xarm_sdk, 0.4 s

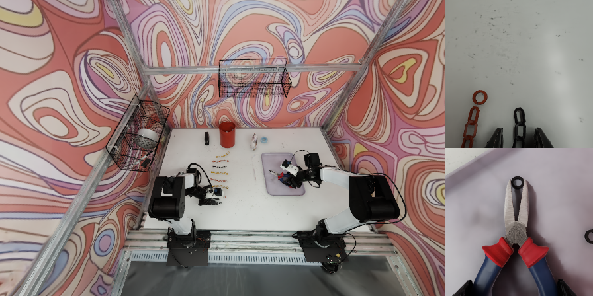R 302 -216 29, 33 47 -82, 82 -58 -1, 66. L 181 180 16, -11 -69 -71, -99 16 0, 27. Camera -154 115 880, 63 3 -78, 0 -100 -4
right.set_servo_cartesian([302.1, -215.5, 28.7, -179.4, -35.1, 54.3])
right.set_gripper_position(611)
left.set_servo_cartesian([181.0, 179.7, 15.9, -179.7, -44.5, -99.3])
left.set_gripper_position(247)

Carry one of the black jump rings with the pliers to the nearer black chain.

right.set_servo_cartesian([303.8, -215.5, 49.0, -179.5, -35.2, 54.4])
right.set_gripper_position(555)
left.set_servo_cartesian([180.1, 179.5, 14.1, -179.9, -44.9, -99.4])
left.set_gripper_position(249)
